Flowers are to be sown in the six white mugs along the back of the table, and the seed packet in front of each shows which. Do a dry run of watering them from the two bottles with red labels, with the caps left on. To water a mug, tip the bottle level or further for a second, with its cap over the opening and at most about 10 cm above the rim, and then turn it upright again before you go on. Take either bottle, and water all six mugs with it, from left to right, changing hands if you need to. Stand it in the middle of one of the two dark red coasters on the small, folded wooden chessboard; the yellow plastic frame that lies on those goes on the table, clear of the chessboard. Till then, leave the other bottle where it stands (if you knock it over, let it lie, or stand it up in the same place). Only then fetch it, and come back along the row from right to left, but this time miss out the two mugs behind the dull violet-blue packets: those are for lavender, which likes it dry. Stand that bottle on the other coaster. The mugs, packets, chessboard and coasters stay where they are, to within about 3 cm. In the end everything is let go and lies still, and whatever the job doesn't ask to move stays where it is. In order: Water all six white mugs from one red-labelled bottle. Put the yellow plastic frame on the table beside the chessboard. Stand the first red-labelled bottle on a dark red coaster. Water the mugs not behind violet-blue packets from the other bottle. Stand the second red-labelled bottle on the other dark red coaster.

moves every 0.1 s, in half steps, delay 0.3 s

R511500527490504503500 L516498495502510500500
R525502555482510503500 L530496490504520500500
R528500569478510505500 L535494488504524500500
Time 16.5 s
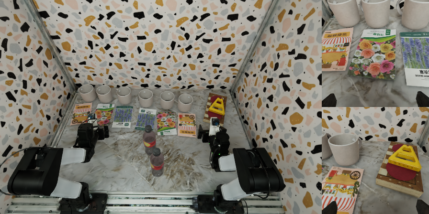C551 R569691374502526597600494499095 L413699377488547588599505511095

R536506572472514505500 L544480492510530499500
R538526566462514508500 L552470495514536497500
R542532570456516508500 L558470493516540497500
R532532544464514508500 L546474496514532497500
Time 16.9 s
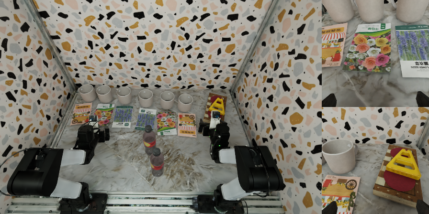C551 R572687384505530595600496496095 L416701374495549587600505503095

R534532540464514508500 L548472493514532497500
R538534544460516508500 L552470493516534497500
R545524562460518508500 L557468489516538497500
R550516567460520510500 L561470487516542497500
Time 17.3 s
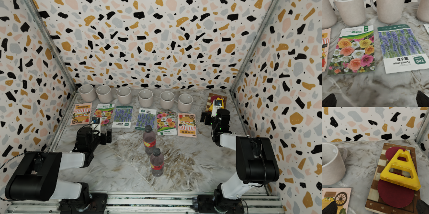C551 R576688395509544589600498491095 L422700372509547588599503488095

R549520559456522510500 L567468482516544495500
R547528550454522510500 L565468483516544495500
R548530545453522513500 L569468478518546493500
R552534541451524513500 L573468476518550493500
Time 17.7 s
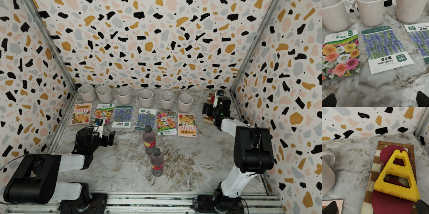C551 R582686409513557581599501484095 L429699370524544587596502472095

R546534530457522512500 L565470479516544495500
R547536524455522512500 L571468472516548493500
R545536522453522515500 L576468466516552493500
R549534525455524514500 L584468459518560491500
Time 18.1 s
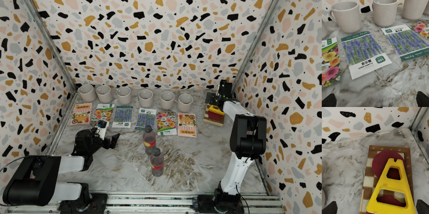C551 R589685422516569570597503475095 L437697367542539582589500454095

R547536516457524514500 L588468453517562489500
R531542486462518510500 L587468449515564487500
R516542469468512506500 L585470447513564487500
R506540460474506503500 L581468448513564487500
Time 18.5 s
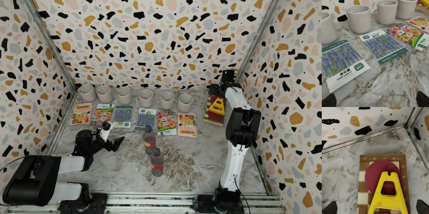C551 R596685432517579559594505466095 L447695363561534572576499435095

R505526474484504501500 L579464450515564485500
R507518486490504501500 L560464465515548489500
R508514492494504498500 L554466467513546489500
R508512494494504498500 L548466467513542489500
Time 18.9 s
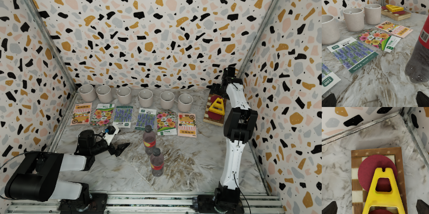C551 R597689429516585549593504462095 L458694355580529552555496417095

R508510498 L548470469511542489500
R506506500 L537476474510532491500
R504500500 L531478478508528492500
L527476481508526492500
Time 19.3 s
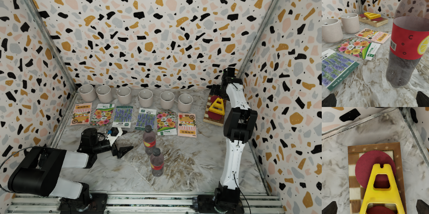C551 R597690428517587547592503461095 L465691351590524537539496408095

R502496502 L527478483508526492500
L527478483508524494500
L525480483508524494500
L525480483508522494500
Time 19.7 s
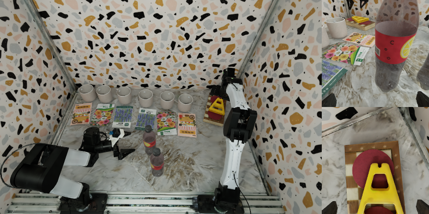C551 R598691428518587546592502460095 L468690348594521528530496405095

L523484485506522494500
L519486487504518494500
L514486491506514496500
L512486495506510496500
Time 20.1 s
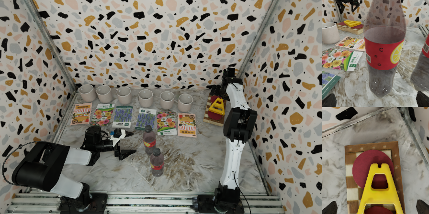C551 R598690428518587546592502460095 L470689346596519521522496403095

L510486497506510496500
L510486497506508496500
L510486497506508496500
L508486498506506498500
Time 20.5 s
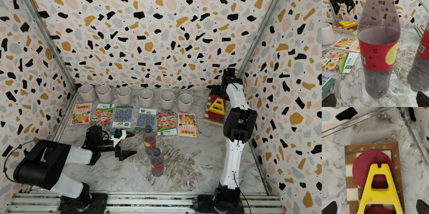C551 R598690428518587546592502460095 L471689345597518519520496402095

L504492500
L502496500
hold
hold
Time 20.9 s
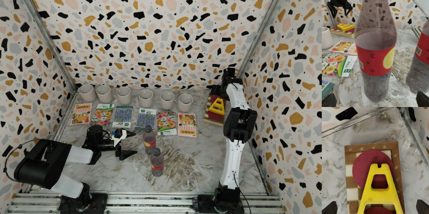C551 R598690428518587546592502460095 L472687345597516516517498401095

hold
L528510503500500498500
L552516507
L559518513500498496500
L549506525502492494500
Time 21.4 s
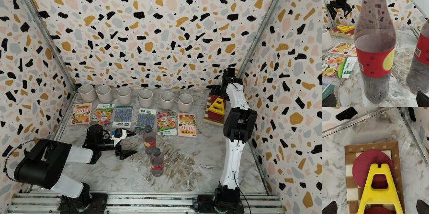C551 R598690428518587546592502460095 L473687345598516515515499401095

L542494532506488492500
L538494530506488492500
L531496526506488494500
L523496525504488496500
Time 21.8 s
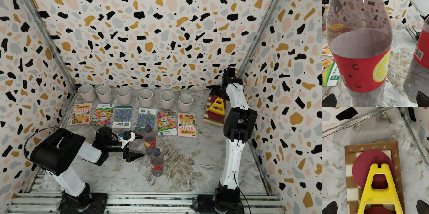C551 R598690428518587546592502460095 L483692344598515510510497401095

L519496523502488496500
L515498521502488496500
L515504519500490496500
L513504517500490498500
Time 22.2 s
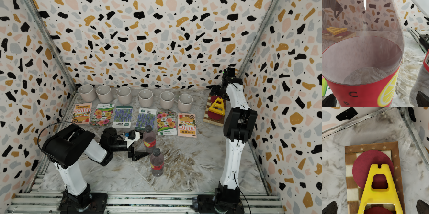C551 R598690428518587546592502460095 L488692346599513511511499401095

L515502517500490498500
L509498516500490498500
L503500514498492498500
L499502514498492498500
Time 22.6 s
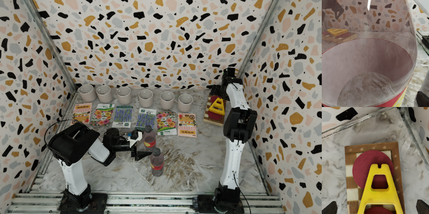C551 R598690428518587546592502460095 L491692346599512512512499401095

L499502512498492498500
L497502512498492500500
L497502512498492500500
L497502510498494500500
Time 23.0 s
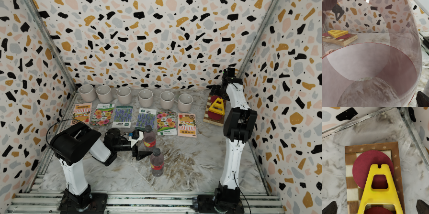C551 R598690428518587546592502460095 L492692347599512512512500401095

L498500506
L498502504
hold
hold
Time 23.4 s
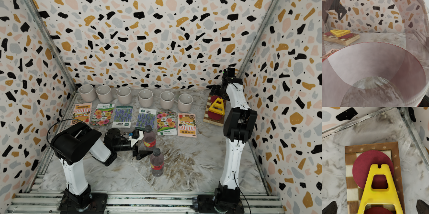C551 R598690428518587546592502460095 L491692348598512515515499401095

hold
hold
hold
L498500500500500500460
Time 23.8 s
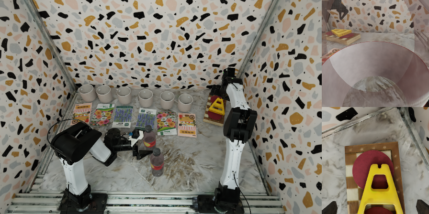C551 R598690428518587546592502460095 L491692348598512515516499401095

L500500500500500500460
L500500498500500500461
L500500498500500500476
L498500500500500500477
L498500500500500500478
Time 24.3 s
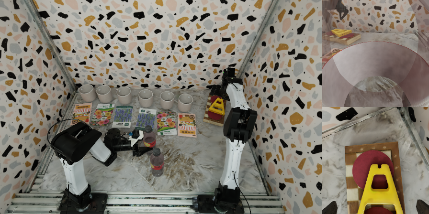C551 R598690428518587546592502460095 L491692348598512515516499401061

L500500498500500500478
R502530496494500502500 L500474498
R506560492488502503500 L496446502500498500490
R508570492484502503500 L494438504
R505578488482502503500 L481428521502492496490
R501568488484500503500 L468436538500488496490
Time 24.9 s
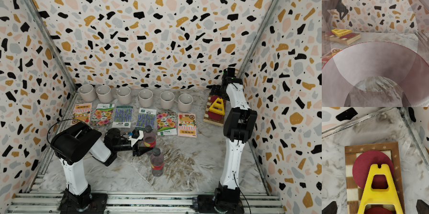C551 R599691428518587546592502460095 L491691348598513515516498401061

R497554486486500503500 L455438552498484496490
R497538488490500503500 L466444542500490496490
R497536488490500503500 L464448540502492496490
R495536488490500503500 L456458542502494498490
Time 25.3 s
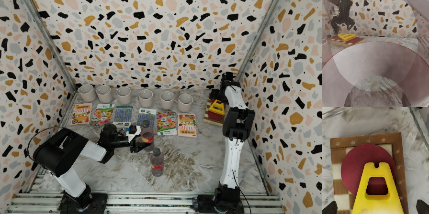C551 R599701428517590540591500459095 L487682353597511522522498403061

R497538488490500503500 L443456553502490498490
R497534488490500503500 L454456543504494496490
R497528488492500502500 L456456540506496498490
R497520490494500500500 L454460541506496498490
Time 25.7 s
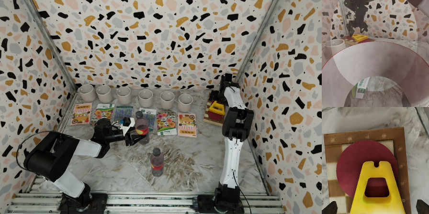C551 R599705427517591538591500459095 L479678361595511530530496405061

R497514490 L443460549506494498490
R497514490 L452464541508494498490
R497516490 L454470539508496500490
R497514490 L452476541506496502490
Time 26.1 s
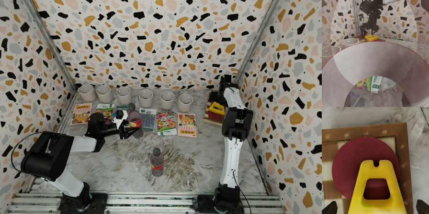C551 R599706427517591537591500459095 L470675369593510536537495407061

R497514490 L443478551506494502490
R498510494 L450482543504494502490
R498504496 L450484541504494502490
L448484541502496502490
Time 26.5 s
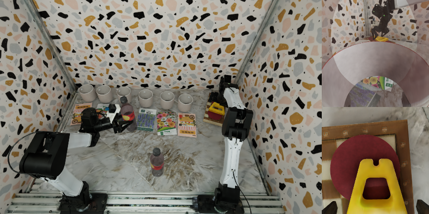C551 R599708426517592536591499459095 L461672377590509542543497410061

L439482551504494502490
L448484543504494502490
L450486539504494502490
L448484539502494502490
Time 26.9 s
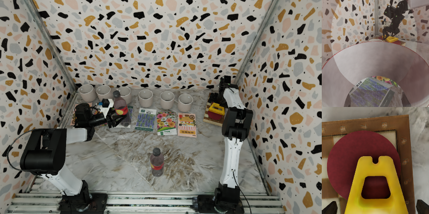C551 R599708426516592535591499459095 L452671385587510548549496413061

L437480549504494502490
L444480541504494502490
L446484539504494502490
L446486537502494502490
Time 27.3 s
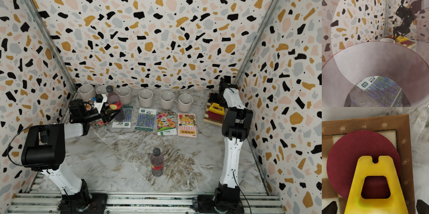C551 R599708426516592535591499459095 L442670392583510554555496416061

L436482545502494502490
L446482537502494502490
L446482539502494500490
L446486541500494500490
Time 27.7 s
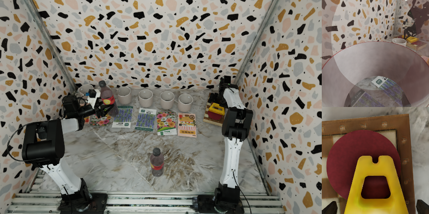C551 R599708426516592535591499459095 L433669399580511560560496420061

L435484550500492500490
L446484537500494500490
L454484544489494491490
L465486558479494481490
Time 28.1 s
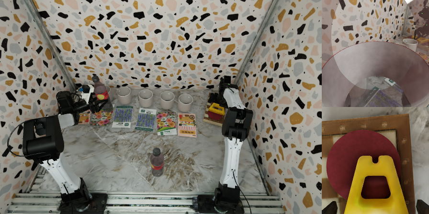C551 R599708426516592535591499459095 L423668407576511564565496424061

L473488556479494479490
L471488556475492475490
L471488554473490475490
L467484558475490475490
